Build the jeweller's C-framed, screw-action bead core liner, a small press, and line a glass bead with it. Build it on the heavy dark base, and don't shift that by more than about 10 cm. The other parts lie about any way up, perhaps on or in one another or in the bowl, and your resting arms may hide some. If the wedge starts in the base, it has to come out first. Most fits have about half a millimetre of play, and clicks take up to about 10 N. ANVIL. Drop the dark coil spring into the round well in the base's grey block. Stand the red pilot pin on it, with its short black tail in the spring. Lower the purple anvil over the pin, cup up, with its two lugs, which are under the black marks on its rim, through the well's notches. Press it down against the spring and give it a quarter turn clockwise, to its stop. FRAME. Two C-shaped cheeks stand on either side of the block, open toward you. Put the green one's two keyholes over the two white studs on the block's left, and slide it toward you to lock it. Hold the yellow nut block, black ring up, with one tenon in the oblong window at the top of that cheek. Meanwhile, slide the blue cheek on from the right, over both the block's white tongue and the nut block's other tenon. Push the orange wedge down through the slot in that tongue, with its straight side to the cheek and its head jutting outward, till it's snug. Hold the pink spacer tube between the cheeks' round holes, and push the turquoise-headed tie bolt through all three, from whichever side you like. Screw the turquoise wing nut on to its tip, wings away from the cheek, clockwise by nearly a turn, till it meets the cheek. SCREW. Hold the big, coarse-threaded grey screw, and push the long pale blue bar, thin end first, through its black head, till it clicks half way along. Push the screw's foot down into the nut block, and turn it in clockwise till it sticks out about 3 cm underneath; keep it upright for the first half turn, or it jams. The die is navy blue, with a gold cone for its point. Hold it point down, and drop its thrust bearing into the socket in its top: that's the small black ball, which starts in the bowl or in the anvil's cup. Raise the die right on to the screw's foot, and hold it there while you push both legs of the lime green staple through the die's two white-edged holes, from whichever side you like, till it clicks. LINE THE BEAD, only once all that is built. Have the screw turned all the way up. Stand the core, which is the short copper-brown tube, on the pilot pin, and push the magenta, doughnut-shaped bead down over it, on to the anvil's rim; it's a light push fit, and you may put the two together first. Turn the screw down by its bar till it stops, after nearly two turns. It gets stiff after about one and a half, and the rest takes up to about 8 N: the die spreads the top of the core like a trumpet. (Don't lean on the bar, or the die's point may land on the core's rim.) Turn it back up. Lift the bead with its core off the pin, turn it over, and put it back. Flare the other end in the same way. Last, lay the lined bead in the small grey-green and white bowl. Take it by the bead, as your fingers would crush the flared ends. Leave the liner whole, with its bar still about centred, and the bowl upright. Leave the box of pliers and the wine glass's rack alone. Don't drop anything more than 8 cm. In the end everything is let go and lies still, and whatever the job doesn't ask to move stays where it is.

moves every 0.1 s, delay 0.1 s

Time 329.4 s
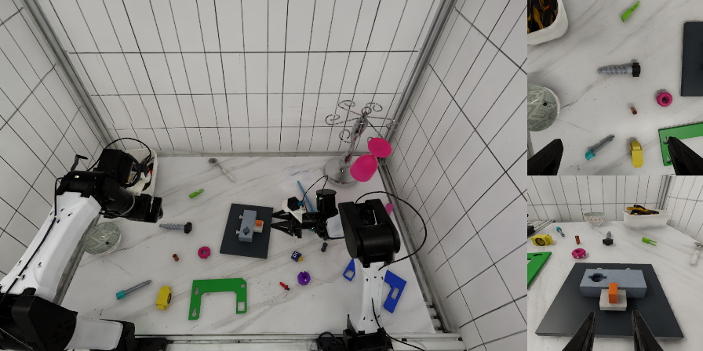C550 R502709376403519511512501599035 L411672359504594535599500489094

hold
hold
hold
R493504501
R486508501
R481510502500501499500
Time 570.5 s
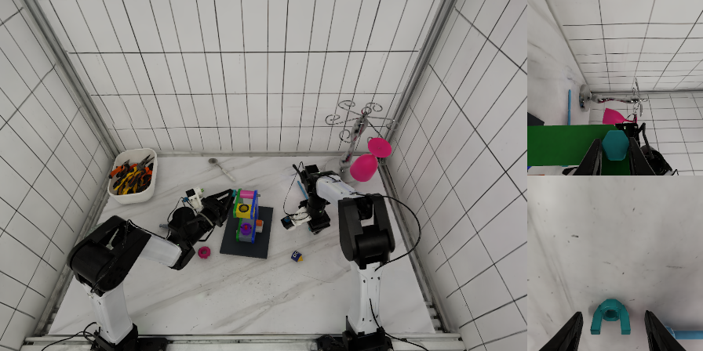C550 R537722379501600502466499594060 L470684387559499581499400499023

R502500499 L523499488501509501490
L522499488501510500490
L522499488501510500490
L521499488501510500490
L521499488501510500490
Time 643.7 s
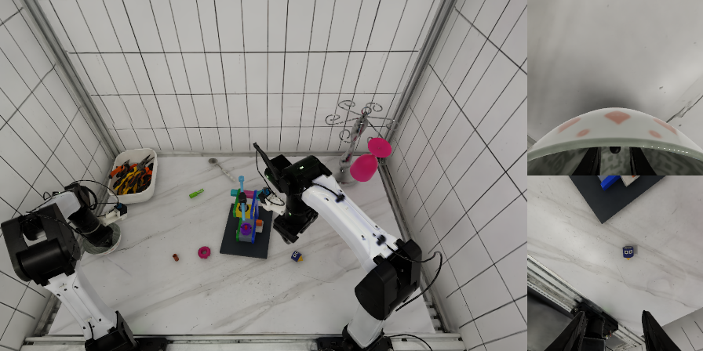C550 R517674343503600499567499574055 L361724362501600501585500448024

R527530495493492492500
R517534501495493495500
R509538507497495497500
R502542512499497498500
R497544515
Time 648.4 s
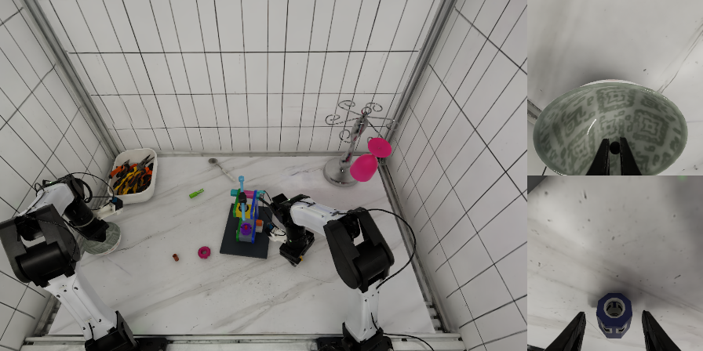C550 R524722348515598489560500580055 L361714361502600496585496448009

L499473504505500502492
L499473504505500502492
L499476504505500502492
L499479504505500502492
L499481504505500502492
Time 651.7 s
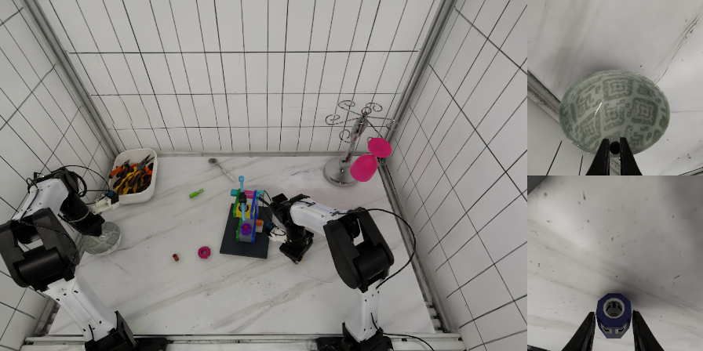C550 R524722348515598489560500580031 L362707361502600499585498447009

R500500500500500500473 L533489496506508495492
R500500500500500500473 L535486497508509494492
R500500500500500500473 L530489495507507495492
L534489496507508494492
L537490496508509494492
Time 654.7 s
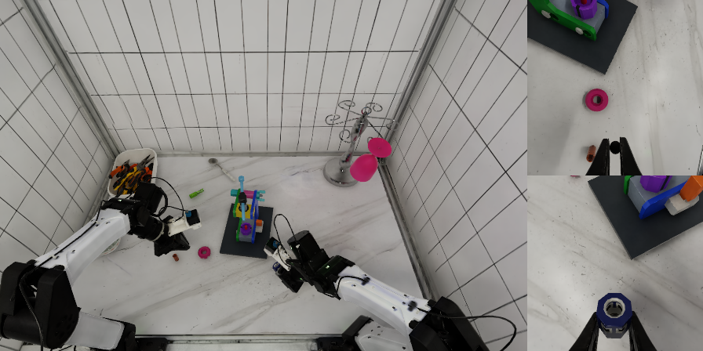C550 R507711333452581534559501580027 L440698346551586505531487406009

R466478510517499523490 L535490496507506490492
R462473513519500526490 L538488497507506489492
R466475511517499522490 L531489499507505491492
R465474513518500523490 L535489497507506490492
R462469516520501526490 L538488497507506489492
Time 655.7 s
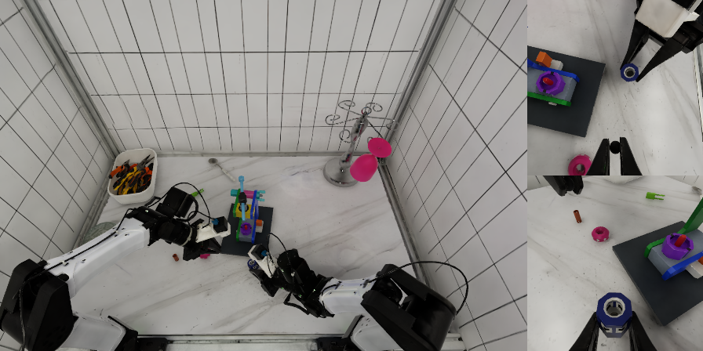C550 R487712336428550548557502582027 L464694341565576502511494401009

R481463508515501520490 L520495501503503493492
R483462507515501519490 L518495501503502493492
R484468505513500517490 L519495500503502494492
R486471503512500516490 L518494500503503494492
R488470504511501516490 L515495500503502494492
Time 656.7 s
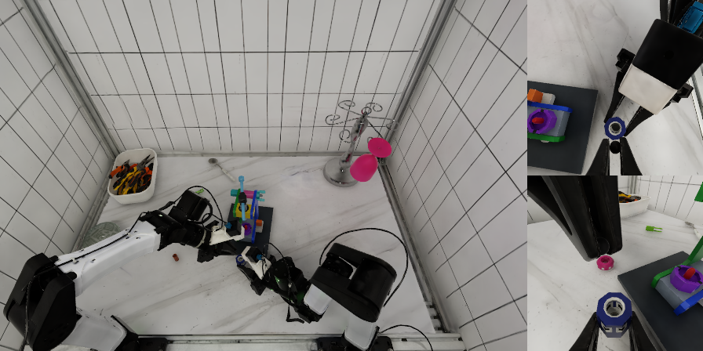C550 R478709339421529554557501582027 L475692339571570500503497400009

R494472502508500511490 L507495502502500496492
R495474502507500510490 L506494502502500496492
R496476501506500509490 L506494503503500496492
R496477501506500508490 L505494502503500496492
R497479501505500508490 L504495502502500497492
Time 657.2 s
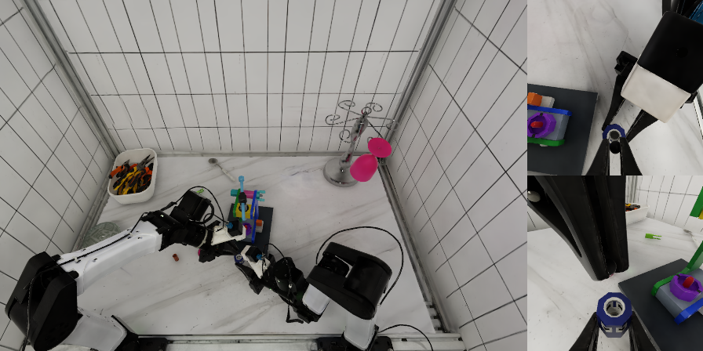C550 R477707339420525554556501583027 L476692340572570500502497400009

R498483500504500506490 L502497500
R499487500503500505490 L501498499
R499492500502500503490
R500495500
L499498500
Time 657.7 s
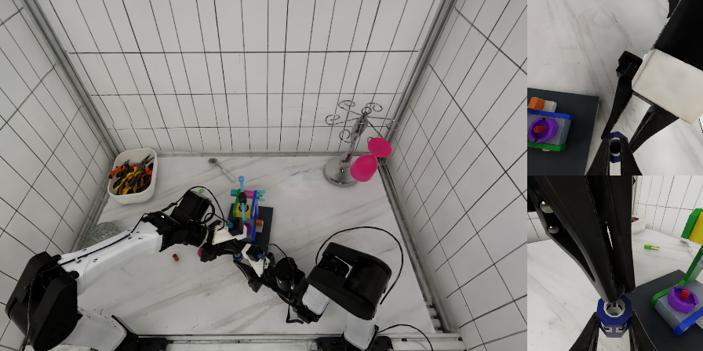C550 R476702340419517555556501583027 L477692340573568500502498400009

L499498500
hold
hold
hold
hold
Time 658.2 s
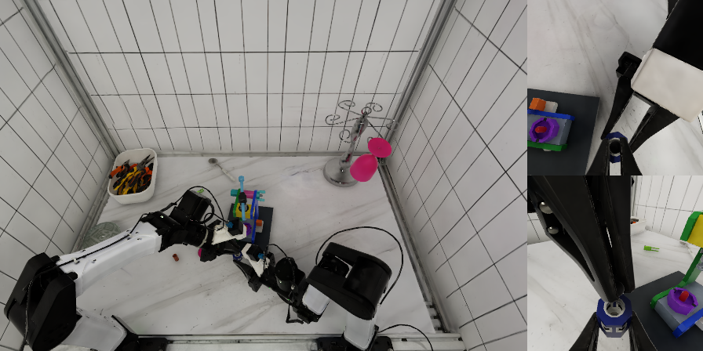C550 R476702340418517555556501583027 L477691340573568501502498400009

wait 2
R501502499
R501502499
R501502499 L499503500
R501503499 L499506500
R501503499 L499509500
R500503500 L500510501
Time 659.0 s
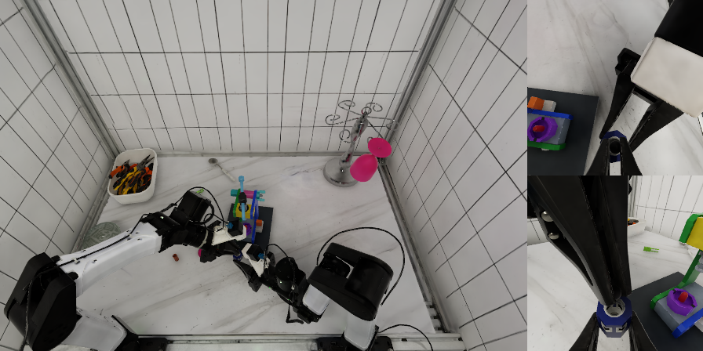C550 R476701340418517555556501583027 L477692339573568500502498400009

L501508502
L502505503
L502503503
L502502503
L501503502
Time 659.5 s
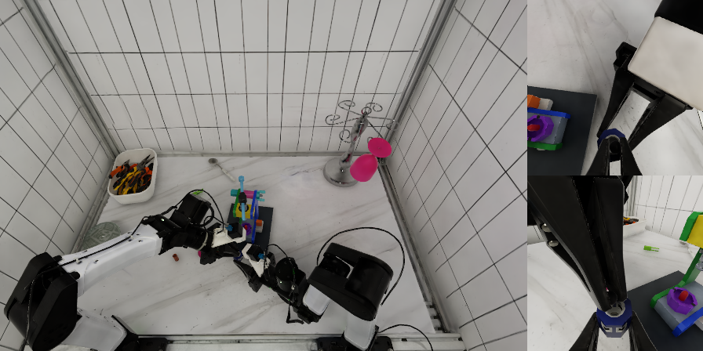C550 R476702340418517555556501583027 L477694339573568500502498400009

L501503502
L501503502
L501503502
L500503501
hold
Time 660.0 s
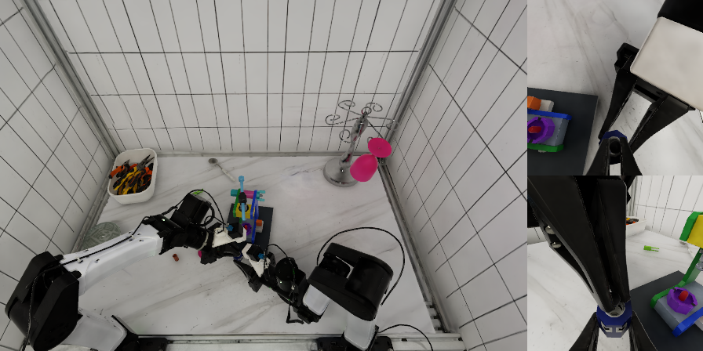C550 R476702340418517555556501583027 L477694339573568500502498400009

hold
hold
L500500501500500499514
L500500501500500499512
L500500501500500500510
hold
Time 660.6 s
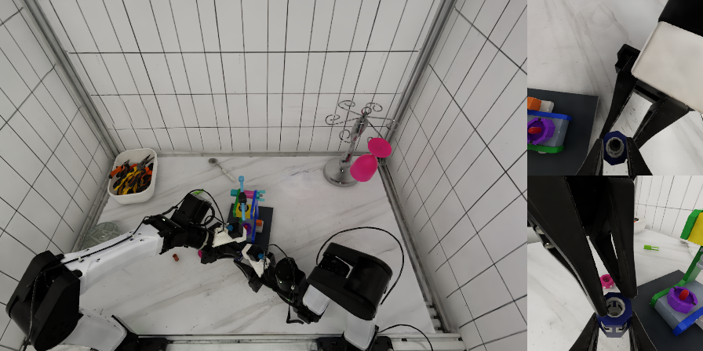C550 R476702340419518555556501583027 L477694340574567500501499400020

hold
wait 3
L487492502500499500500
L475483505
L476482504
L478484512502497498517
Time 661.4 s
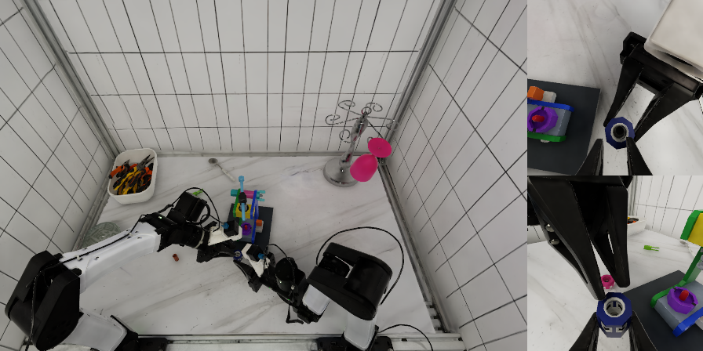C550 R476702340419517555556501583027 L472695342573569501504497400020

L480491519503496496517
L478497527502494496509
L478502531502494495500
L481506533502494495500
L482506536504494495500
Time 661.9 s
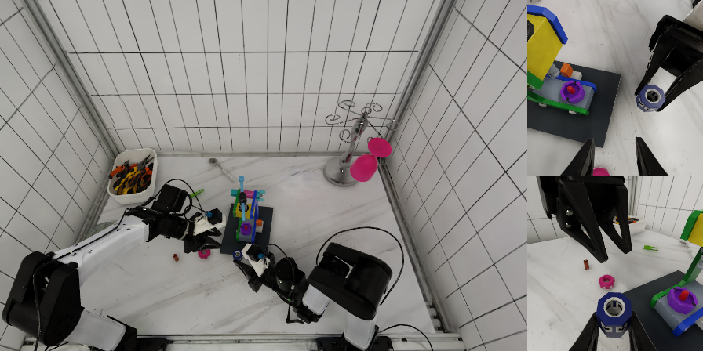C550 R476702340419517555556501583027 L462695351574567508514497401036

R504500506500497500490 L482505538505494495500
R509501513500494499490 L482504539506493494500
R512501517500492499490 L482503541506493494500
R512503518501489499490 L482502542506493494500
R509504512501486498490 L482501543506493495500
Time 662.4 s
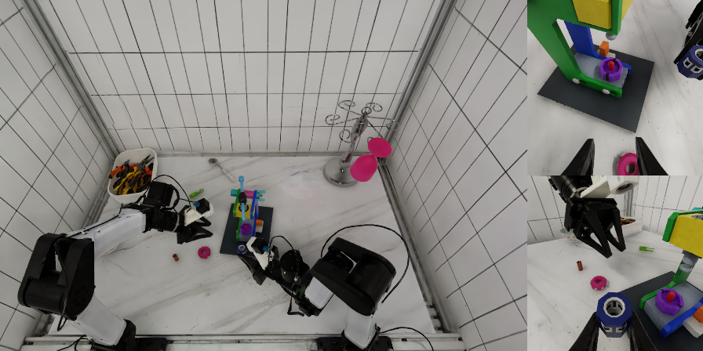C550 R479702345418517554555502583028 L452702364575564517525496403036

R508505510500484498490 L482501543506493495500
R508503509501484498490 L481502542506493495500
R508505509500483498490 L481503543506492495500
R509507508500483497490 L480503542506492495500
R510508508499483497490 L480503543505492495500
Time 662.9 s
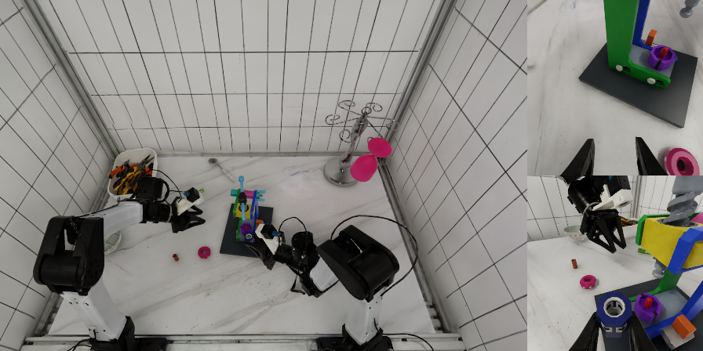C550 R484702355412516544545501589028 L443707379575560528536498407036

R510508507499484497490 L480502544505491494500
R510509507498484497490 L479503544504491494500
R509510506498485497490 L479504542504491494500
R508509506497485498490 L479504543504491495500
R507509505497486498490 L481502540504491495500
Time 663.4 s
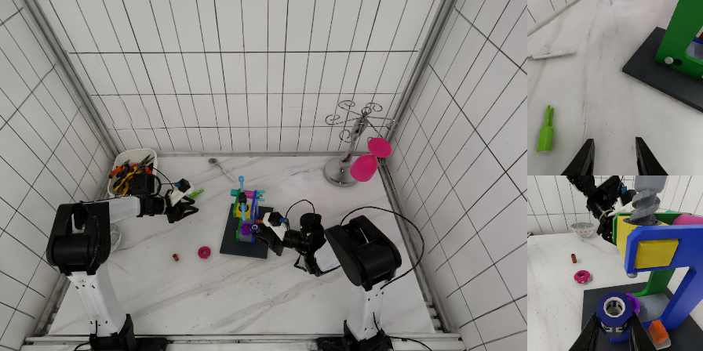C550 R488702363407517532533499595028 L434712394573556538547498412036

R505509501497489498490 L487499531504493496500
R501508497497492499490 L489497527503494496500
R498508494497494499490 L490497524503495496500
R497507496497496499490 L489498525503495497500
R497504498498497499490 L490499521502495497500
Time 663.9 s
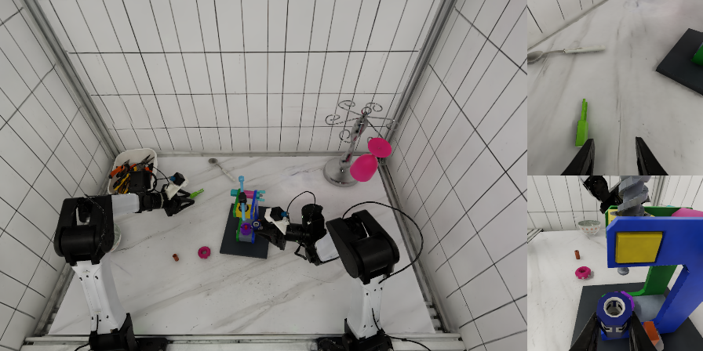C550 R489703366405518524525499597028 L428715404572553546554499416036

R498504499498497499490 L492498518502496497500
R498504498498497499490 L494497516502497498500
R498505497498497499490 L494497515502497498500
R498505496498497499490 L494497514502497498500
R497505496498497500490 L494498514501497498500
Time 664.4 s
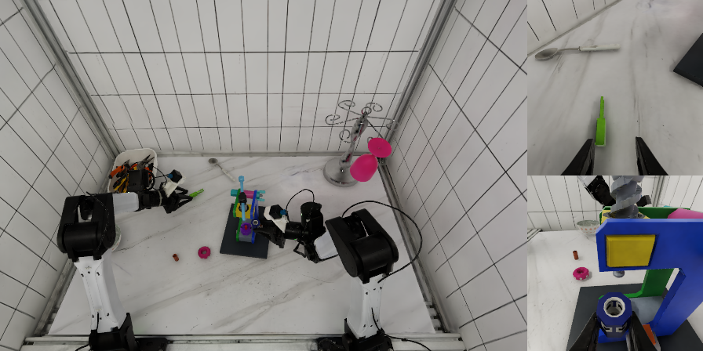C550 R489703367405518524525499597028 L425717409571551549558499418036

R497504496498497500490 L495498514501497498500
R497504495498497500490 L496497511
R498501495 L498496508
R498501495 L498496507
R498501495 L498496506
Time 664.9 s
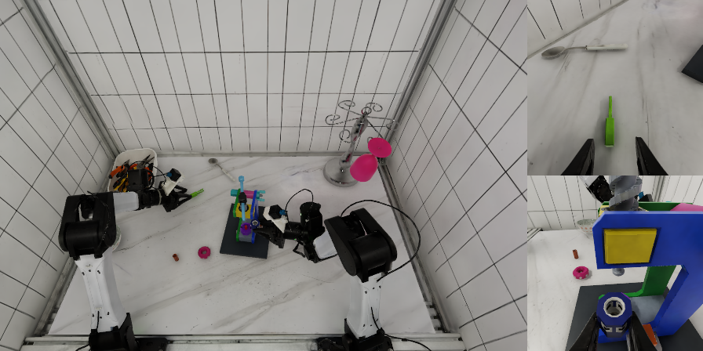C550 R488704367405519524524500597028 L424717411570551550559498419036

R498501495 L499496506
R498501496 L499496506
R499501497 L499497506
R500502498 L499498504
R500502499 L499499502
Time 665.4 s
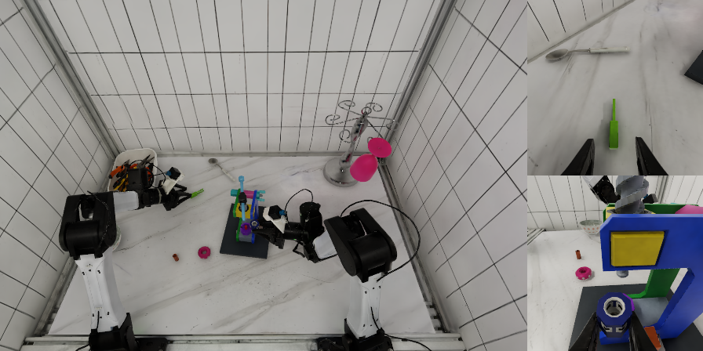C550 R488704366404518522522500597028 L423716412570550551560498420036

hold
hold
hold
hold
hold
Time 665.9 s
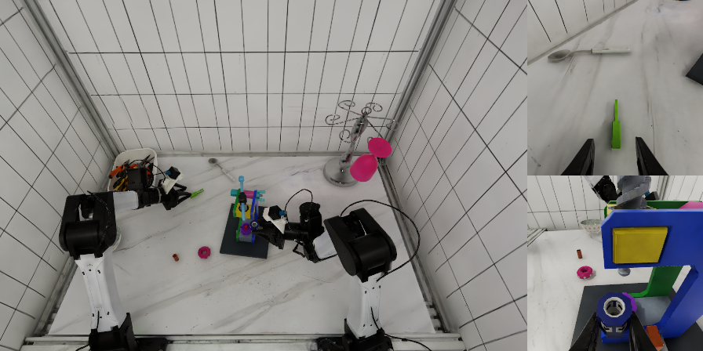C550 R488704366404519521522501598028 L423716413570549552560498420036

hold
R496500502 L503509501
R493500504 L505517503501501500500
R493500504 L505517503
R493500505 L508516504
R494500506 L509510506
R494500506 L509507507
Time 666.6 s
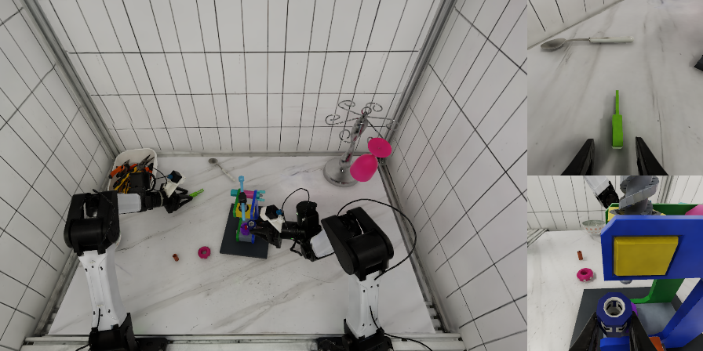C550 R485704367404518520520500598028 L423722413570550551560497420036

R494501507 L508505505
R493501507 L506502502
R494501507 L504499502
R493501507 L503499502
R494501507 L503499501
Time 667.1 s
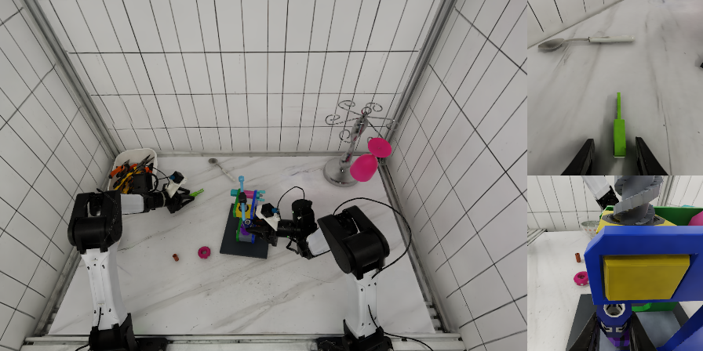C550 R482704368404518519520500598028 L424724414570549552560498420036

R494501507 L503500501
R496501505 L503500500
R498501504
R500501504
R501501504
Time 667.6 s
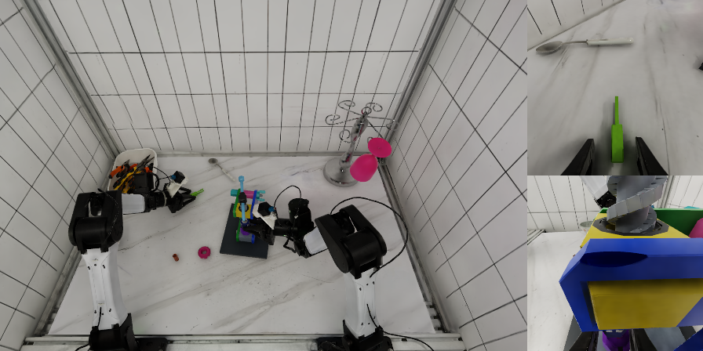C550 R480704369404518519520500598028 L426724415571548551559499420036

R501501504 L498501500
R501500503
R500500502
hold
hold
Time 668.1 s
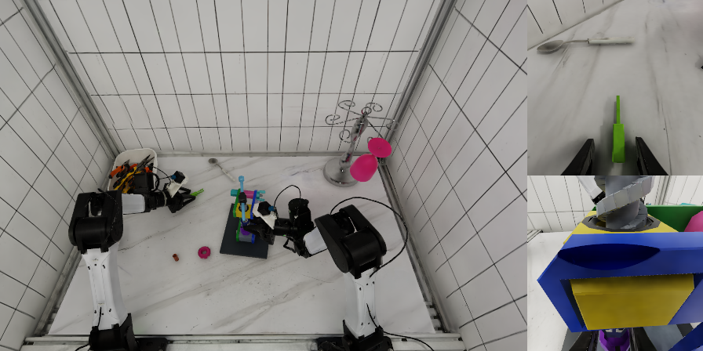C550 R480704370404519521522501598028 L425724415570549552560499420036

hold
hold
hold
L500500499500500500464
L500500499500500500464
L500500499500500500485
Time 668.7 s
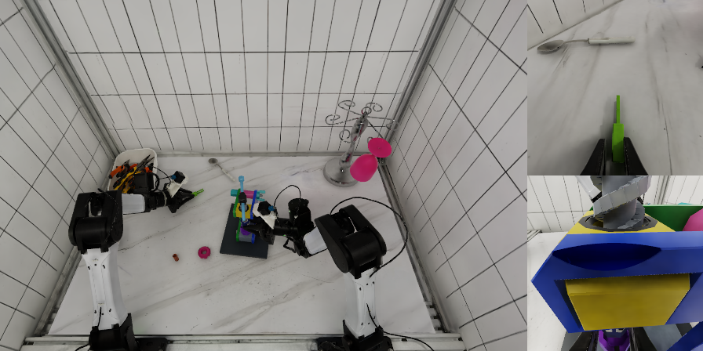C550 R480704370404519522522501598028 L425724415570549552560499420012

L500500499500500500491
L500500499500500500491
L500500499500500500491
L502483496503502500491
L505465493506503501491
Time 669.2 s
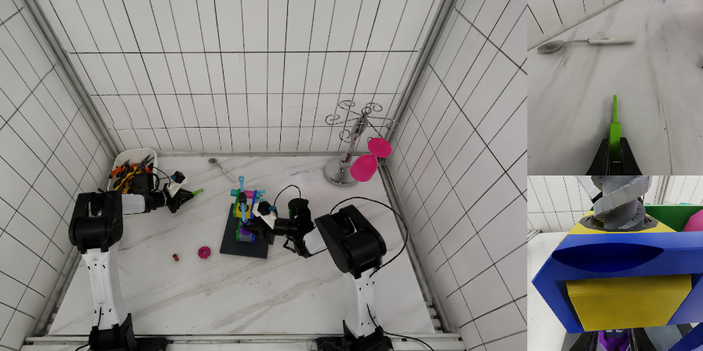C550 R480704370404519521522501598028 L425724415570549552560499420009

L510461487513506503491
L514459486521509504491
L518468485527511505491
L520476484529513505491
L520476485531514505491
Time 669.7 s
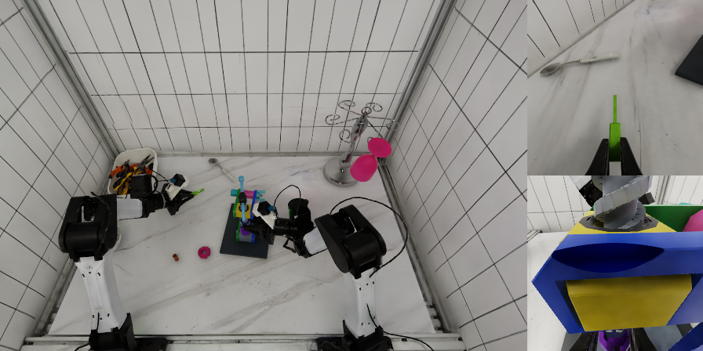C550 R480704370404519521522501598028 L429717408571545554555513417009

L520470487533514505491
L520464488536514505491
L521463487537514505491
L521465486536514505491
L520467485536514505491
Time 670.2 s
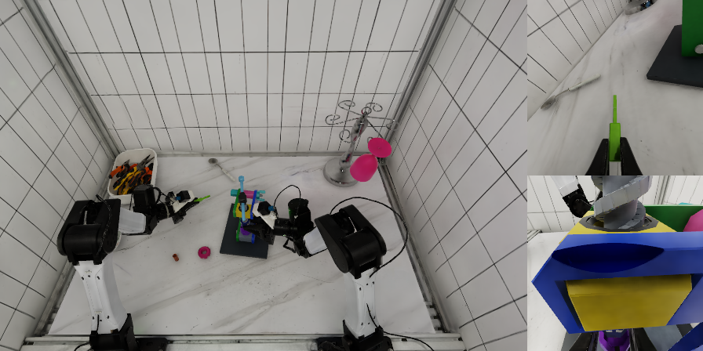C550 R480704370404519521522501598028 L435714400576533556542541419009

L520467485535514505491
L520467484535514506491
L520467482535514506491
L520468481535514506491
L520470480535514505491
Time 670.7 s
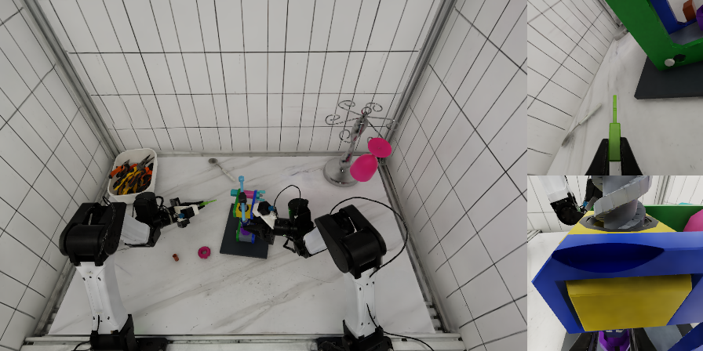C550 R480704370404519521522501598028 L442708393583520553527568432009

L520472480535514505491
L519474479534514505491
L519477478533513506491
L519480477532513506491
L519482477531513506491
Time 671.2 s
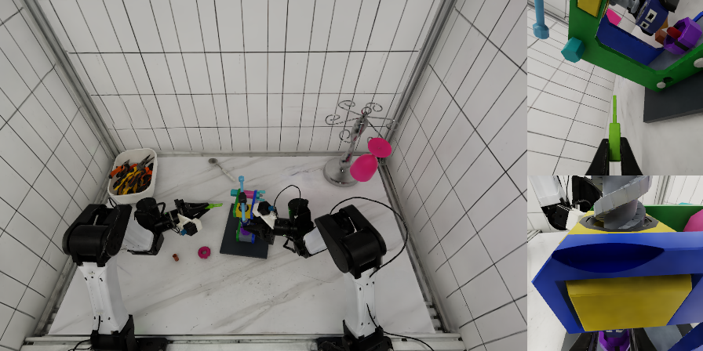C550 R480704370404519521522501598028 L449701385589507545513590458009

L518482478530512505491
L516484480527511505491
L513487483523509504491
L512490487518507503491
L511491491513505502491
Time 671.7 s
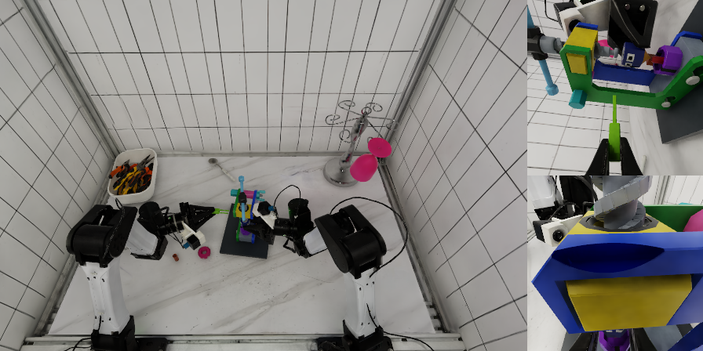C550 R480704370404519521522501598028 L455697378594501534504599485009

L511493493509504501491
L511494494507503501491
L510495494506502501491
L509495495505501501491
L507494497505500501491
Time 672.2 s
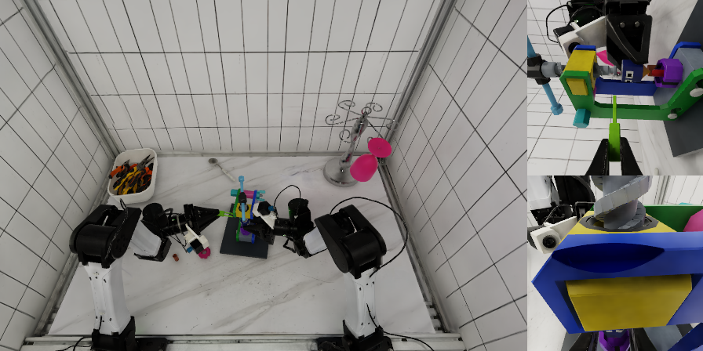C550 R480704370404519521522501598028 L460696375596500529502600493009

L504493500505500500491
L502493502504499500491
L500494503503499500491
L500495503
L500495503
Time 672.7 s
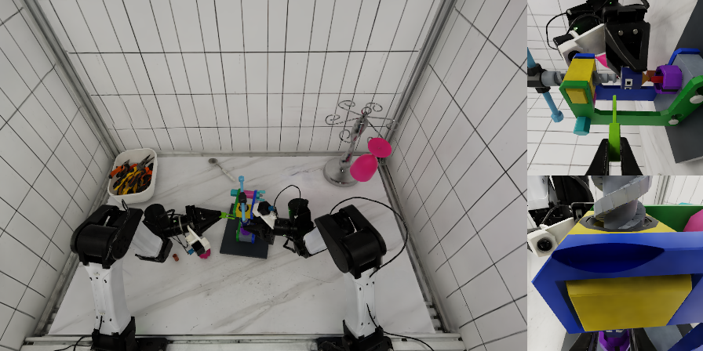C550 R480704370404519521522501598028 L461696373596500528501600495009

L500495503
L500495503
L500495502
L500496502
L501498502
hold
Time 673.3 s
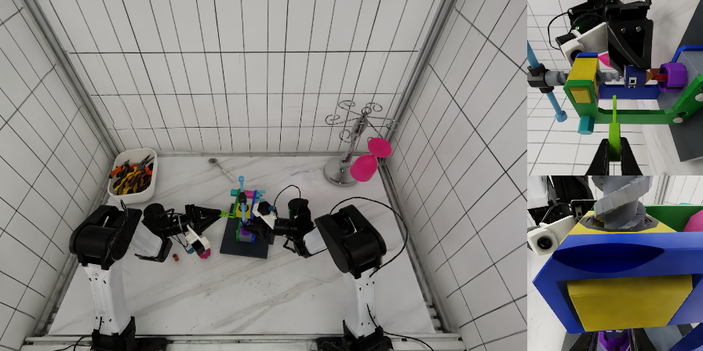C550 R480704370404519521522501598028 L461695374596499529501600497009

hold
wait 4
R500498500
R500495501
R501493501
R501493501
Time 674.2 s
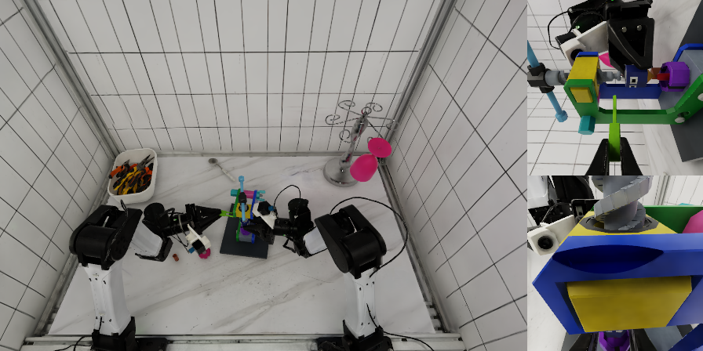C550 R480704370404519521522501598028 L461694374596499529501600498009

R501494500
R501494500
R501493500
R501493500
R501493501
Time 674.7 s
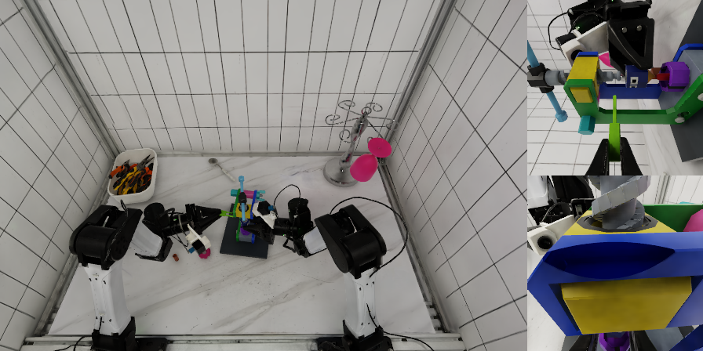C550 R480704370404519521522502598028 L461694374596499529501600498009

R501493501
R501495501
R501497500
R501499501
hold
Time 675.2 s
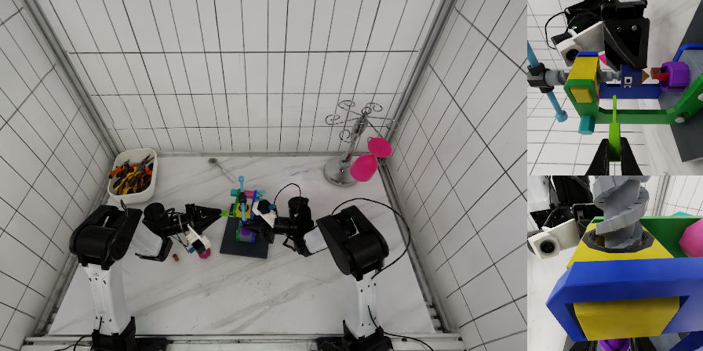C550 R480702370404519521522501598028 L461694374596499529501600498009

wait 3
L501501499
R500500500501500501490 L502501499
R500496500 L504501499
R500493500 L504501499501501500491
R500490500502500501490 L504501499
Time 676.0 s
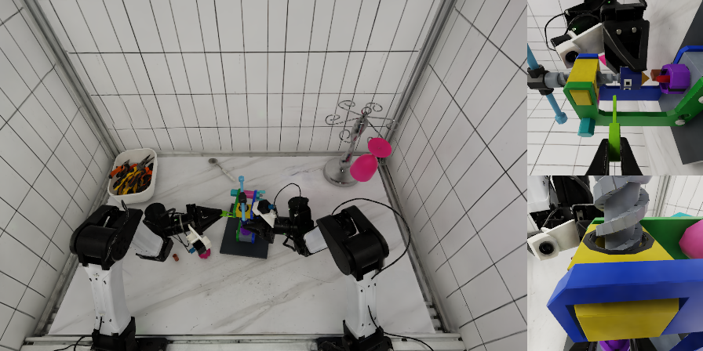C550 R480702370404519521522501598028 L462694374596499528501600498009

R499488501 L503501500
R499489501 L502502500
R499491501501499501490 L502502500
R500492500 L502502500
R500493500 L502502500
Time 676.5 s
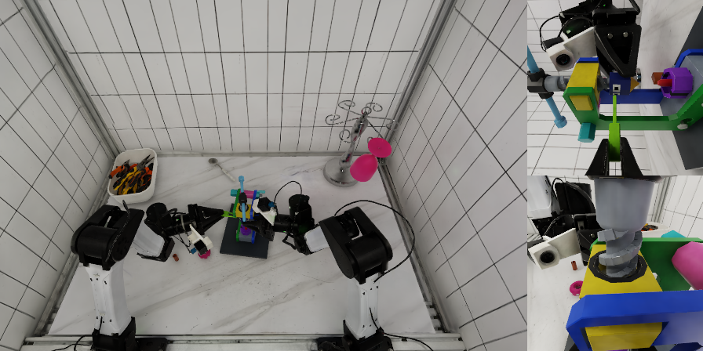C550 R480699370404518521521499598028 L463694373596499527501600498009

R499492500501499501490 L502502500
R499492500 L500502501
R499492500503499501490 L500502501
R499492500503499501490 L500502501
R499492500503499501490 L499502501
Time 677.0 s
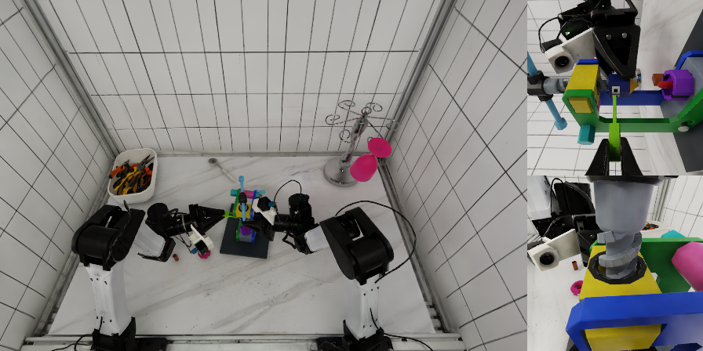C550 R480698370404518521521501598028 L464694373596499527501600498009

R499492500503499502490 L500502501
R499492500503499502490
R499492500503499502490
R499492500503499502490
R499492500503499501490
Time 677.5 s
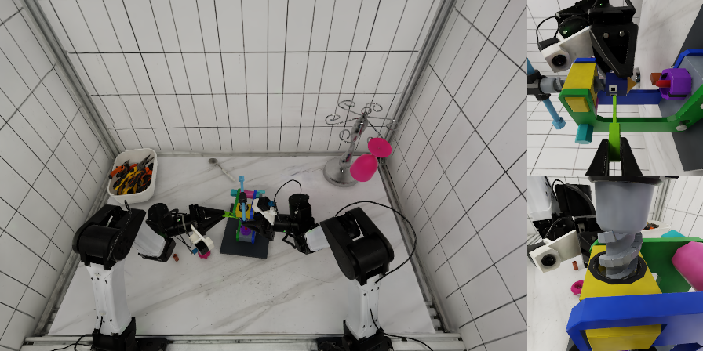C550 R480698370404519521521501598028 L464695374596499528501600498009

R499492500503499501490
R499492500503499501490
R499493500503499501490
R499494500
R499494501
R499494501
R499495501 L501500499
R499495500 L503498498501501500491
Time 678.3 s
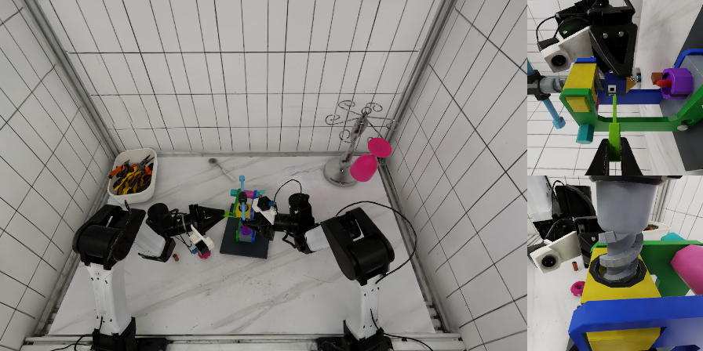C550 R480698370404518521521500598028 L464695374596499528501600499009

R499495500 L504497498
R499496500 L503497499
R499496500 L501497500
R499496500 L500498500
R499496500 L500498500
